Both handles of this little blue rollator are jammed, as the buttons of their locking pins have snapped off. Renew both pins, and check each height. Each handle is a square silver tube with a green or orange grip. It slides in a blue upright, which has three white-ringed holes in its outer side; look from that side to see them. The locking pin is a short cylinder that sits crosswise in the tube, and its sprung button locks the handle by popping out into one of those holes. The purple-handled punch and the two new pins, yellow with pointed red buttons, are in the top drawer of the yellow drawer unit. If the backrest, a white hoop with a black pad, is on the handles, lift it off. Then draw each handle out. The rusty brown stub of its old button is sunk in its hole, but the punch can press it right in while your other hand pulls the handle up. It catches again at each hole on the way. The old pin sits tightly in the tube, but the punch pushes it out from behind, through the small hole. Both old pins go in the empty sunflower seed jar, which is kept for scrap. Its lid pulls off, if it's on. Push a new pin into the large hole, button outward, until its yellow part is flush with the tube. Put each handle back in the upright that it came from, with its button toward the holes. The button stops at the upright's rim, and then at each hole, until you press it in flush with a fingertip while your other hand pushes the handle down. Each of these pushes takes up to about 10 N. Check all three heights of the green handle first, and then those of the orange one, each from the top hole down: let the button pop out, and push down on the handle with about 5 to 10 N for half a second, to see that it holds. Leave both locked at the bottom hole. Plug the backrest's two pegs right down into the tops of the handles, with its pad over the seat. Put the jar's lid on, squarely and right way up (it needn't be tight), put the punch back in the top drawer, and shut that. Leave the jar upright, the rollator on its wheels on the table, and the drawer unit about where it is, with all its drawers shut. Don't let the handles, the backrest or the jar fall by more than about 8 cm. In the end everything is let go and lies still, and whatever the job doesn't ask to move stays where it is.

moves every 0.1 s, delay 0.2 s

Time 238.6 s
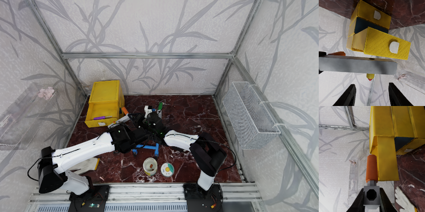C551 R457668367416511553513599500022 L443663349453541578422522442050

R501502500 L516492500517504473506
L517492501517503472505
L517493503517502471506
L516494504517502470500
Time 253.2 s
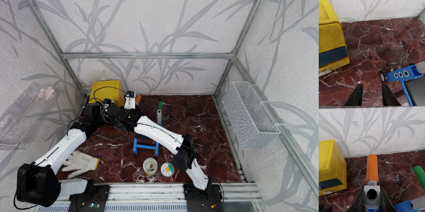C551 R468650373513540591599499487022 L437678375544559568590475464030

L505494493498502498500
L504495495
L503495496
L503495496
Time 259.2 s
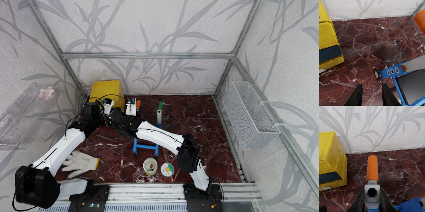C551 R467660372509540591600499490022 L439676373548559565588471462030

R500502500500500500512
R500502500
R499502500
R500502500
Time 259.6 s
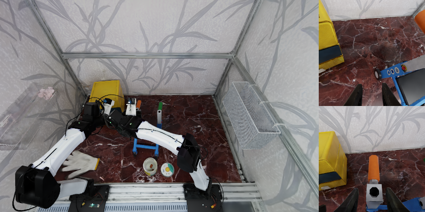C551 R467661372509540591600499490045 L439676373548559565588471462030

R498492490500500500505 L499501499499500501500
R497481479500500500505 L499503498
R497474475 L499503498
R510480479501503508495 L503497495498501504500
R525495487500506514495 L508490492497503506500
R537507489499508518490 L513481490498504508493
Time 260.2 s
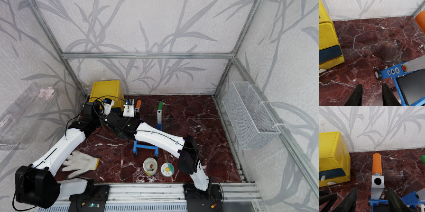C551 R465656366506541591600501493048 L439676373547560565588471462030

R538504491500508525493 L514479489498505508493
R534504491501508530490 L515483485497506509492
R531506490501507532494 L515486483496506509500
R528510490501507533491 L517486481496507510494
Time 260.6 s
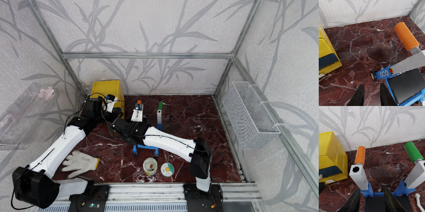C551 R476659360506543590599512487037 L445666372548560564587476457023

R527513490501507533494 L519485481496508510500
R527513492500507533490 L521486482497509510494
R527512493500507532493 L522488482497509510495
R527510496500507532490 L523493484496509510494
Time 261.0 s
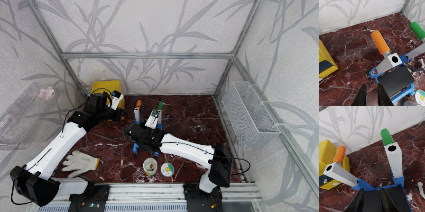C551 R489664355501544590591536481025 L454657368550562560584482449016

R527510498500507532493 L524495487497509510500
R525509501500506531492 L524499492497509510500
R523509503501506531495 L524503494497509510500
R519507506501505531494 L524506498497509510500
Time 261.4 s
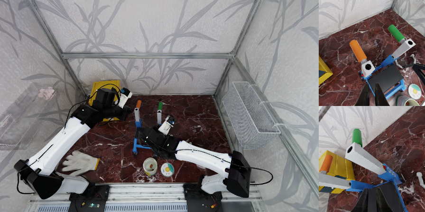C551 R501670353496545589576559474013 L464650365553565555579487440009

R516507507501504531500 L524508500498509510500
R511505510502503530494 L524510501498509510495
R507505512502502530500 L525511502498509509495
R501505515503502530500 L526512501498509509500
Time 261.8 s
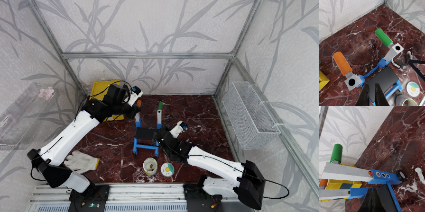C551 R511674353492543590556577468001 L475649366553569549573492432007

R497505517503502531500 L526513501497509509500
R492504518504501530500 L525513498497509508500
R489503519504501528500 L522513496497508508500
R488502517504500524500 L516513494497507507500
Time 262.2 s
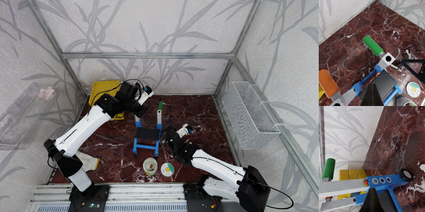C551 R515679357486540591533588466000 L486650368554572544566496425000

R488501515503500520500 L512510494498505506500
R489499513503500517500 L509509495498504505500
R490499511502500514500 L507508496498504504500
R492501510502500512500 L506508496498503504500
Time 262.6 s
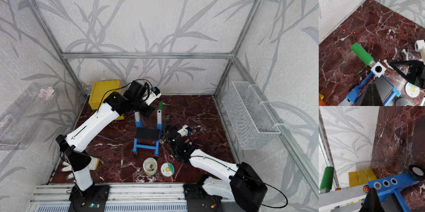C551 R513682361481535592514593467000 L493652368555574540561497421000

R494502508501500510500 L505509496498503504500
R495503508501500509500 L506508496498503504500
R495503508501500509500 L506508496498503504500
R496503508501500508500 L505508497498503504500
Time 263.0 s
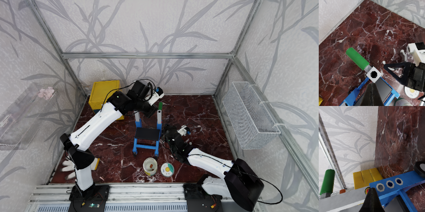C551 R511683363479532592504595468000 L497652368555574539559498419000

R497502506501500506500 L501509496498502504500
R497499504501499504500 L498509497498501504500
R497499503501499503500 L497509497498501503500
R498500503 L496509497498501503500
